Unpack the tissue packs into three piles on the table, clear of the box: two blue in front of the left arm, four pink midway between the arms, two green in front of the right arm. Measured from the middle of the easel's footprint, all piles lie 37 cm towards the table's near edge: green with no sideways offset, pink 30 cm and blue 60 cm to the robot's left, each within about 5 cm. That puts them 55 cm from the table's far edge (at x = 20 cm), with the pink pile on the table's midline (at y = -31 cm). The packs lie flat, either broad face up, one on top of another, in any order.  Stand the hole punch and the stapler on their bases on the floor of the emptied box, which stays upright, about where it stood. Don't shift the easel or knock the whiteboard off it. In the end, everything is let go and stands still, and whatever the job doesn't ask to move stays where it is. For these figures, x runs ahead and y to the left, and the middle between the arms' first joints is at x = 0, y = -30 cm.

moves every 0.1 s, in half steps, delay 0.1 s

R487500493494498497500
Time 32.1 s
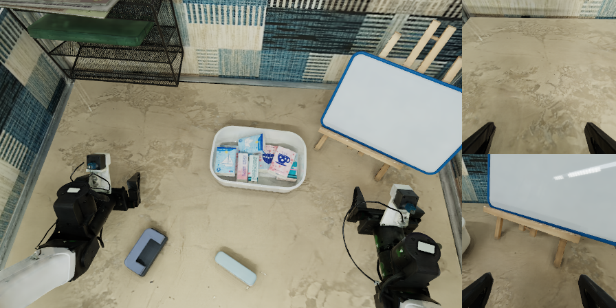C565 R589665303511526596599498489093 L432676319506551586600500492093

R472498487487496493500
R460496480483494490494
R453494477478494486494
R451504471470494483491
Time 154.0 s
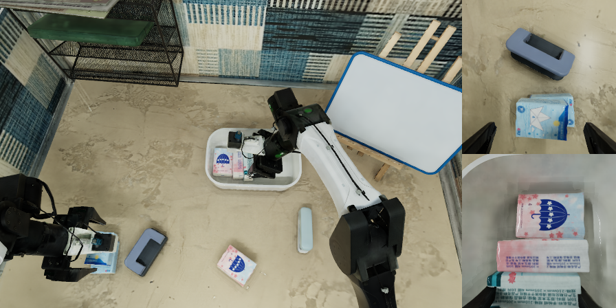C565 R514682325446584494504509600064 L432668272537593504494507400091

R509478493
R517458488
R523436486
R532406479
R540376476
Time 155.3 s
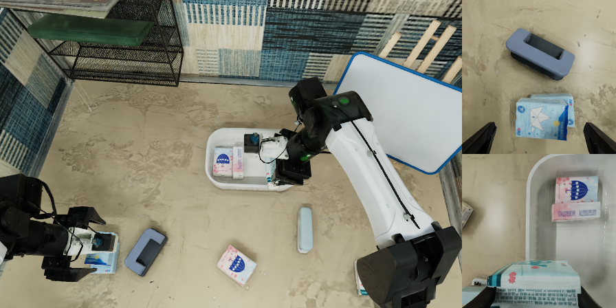C565 R530661310464593493506510599064 L432668272537593504494507400091

R580484437511496453490
R578484439513496452490
R579486443513496452490
R579488445513496452490
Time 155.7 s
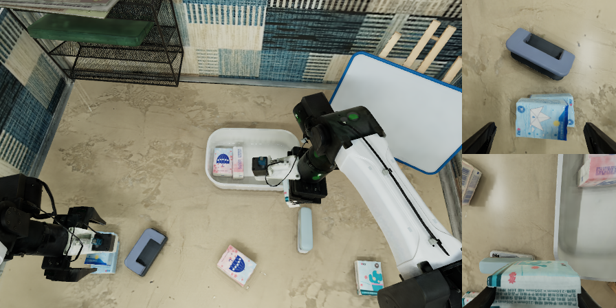C565 R538660301482598493505508600064 L432668272537593504494507400091

R581492445513498452490
R581494443511498451490
R581494443513500450490
R581494445513500452490
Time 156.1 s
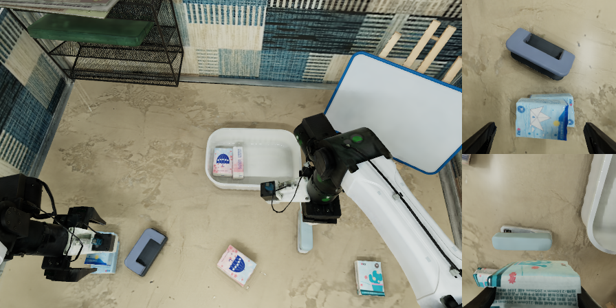C565 R549662289505600494504506600064 L432668272537593504494507400091

R583496445513500452490
R583494447513500450490
R583496447513500450490
R583498447513498450490
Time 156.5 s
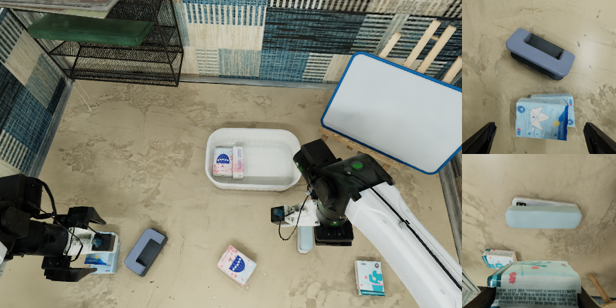C565 R558664279525597496504503600063 L432668272537593504494507400091

R583500445513500450490
R583502447513498450490
R581504449513498450490
R581506449513498450490
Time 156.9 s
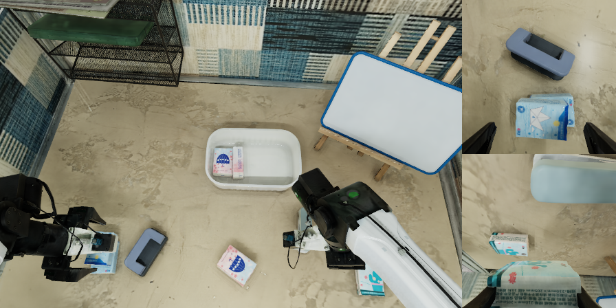C565 R568667269544590497503502600063 L432668272537593504494507400091

R579510451513498450490
R576512454513498452490
R558502474512498463490
R550502481513498474490
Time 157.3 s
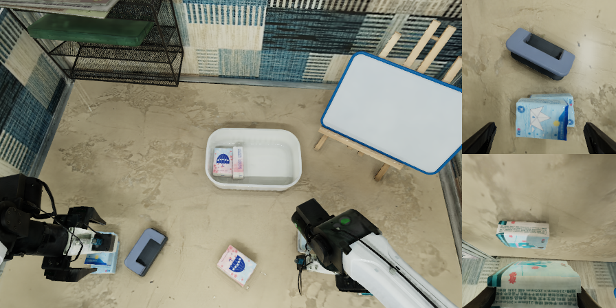C565 R577672260561579497504502600063 L432668272537593504494507400091

R545502485514498484490
R546508477511496487490
R540502482509496489490
R531504493507496489490
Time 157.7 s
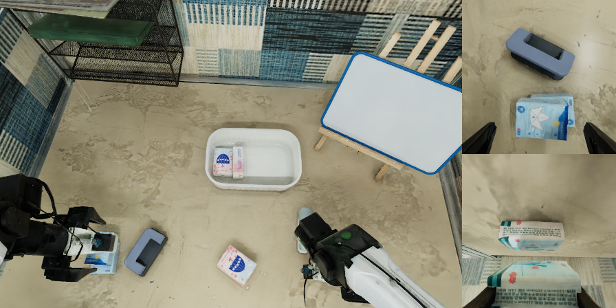C565 R580675257563578500503497600063 L432668272537593504494507400091

R526506499505496489490
R524508499503496488490
R524508499501496488490
R524508497501496488490
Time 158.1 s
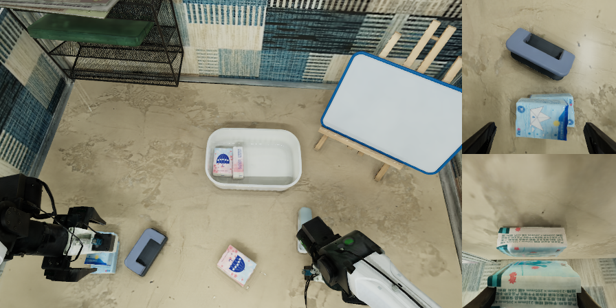C565 R581677257562578502504495600063 L432668272537593504494507400091

R524510497499496488490
R526512495499496486490
R526506495499496486490
R524502495499496488490
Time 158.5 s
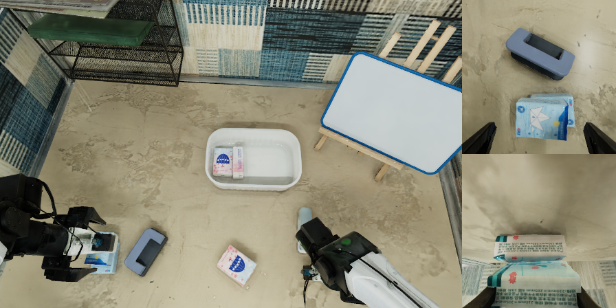C565 R581679257563578502503495600063 L432668272537593504494507400091

R524498495499496488490
R522496496499496488490
R521496494499496488490
R521496494499498488490
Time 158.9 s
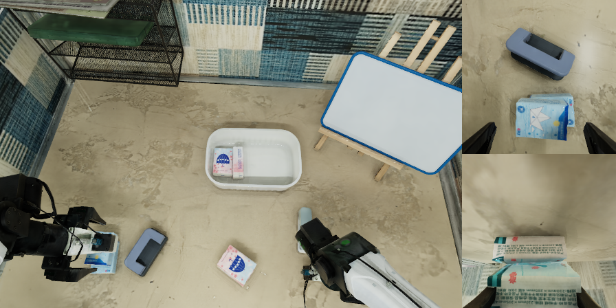C565 R581679258563577503503494600063 L432668272537593504494507400091

R519496494497498490490
R514496497497498494490
R510496497
R504496498
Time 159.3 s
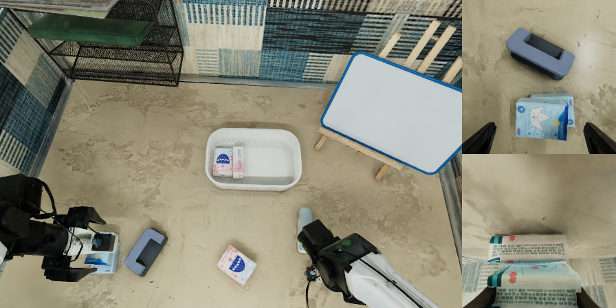C565 R583679257566575503502495600063 L432668272537593504494507400091

hold
hold
hold
R500498498500500500530
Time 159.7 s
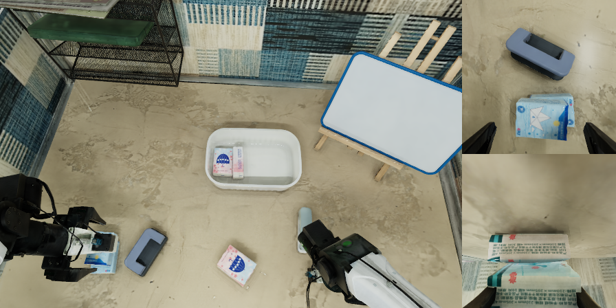C565 R584679257566575503502495600063 L432668272537593504494507400091

R500498498500500500530
R500498498500500500525
hold
hold
